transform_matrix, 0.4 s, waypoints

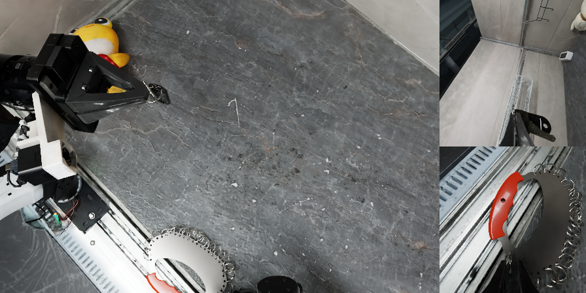R 64 -75 35, -23 60 -77, 84 52 15, 13. L 192 174 392, 55 -82 16, -6 -24 -97, 2. Camera 145 -2 750, 19 18 -97, 70 -71 0
right matrix: -0.486 0.843 -0.232 0.064 0.613 0.517 0.597 -0.075 0.624 0.148 -0.768 0.035; gripper: 0.013
left matrix: -0.830 -0.064 0.554 0.192 -0.526 -0.238 -0.816 0.174 0.184 -0.969 0.164 0.392; gripper: 0.002

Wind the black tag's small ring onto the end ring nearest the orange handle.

right matrix: -0.480 0.851 -0.215 0.066 0.632 0.505 0.588 -0.079 0.608 0.146 -0.780 0.029; gripper: 0.014
left matrix: -0.830 -0.063 0.555 0.192 -0.527 -0.238 -0.816 0.174 0.183 -0.969 0.165 0.392; gripper: 0.000
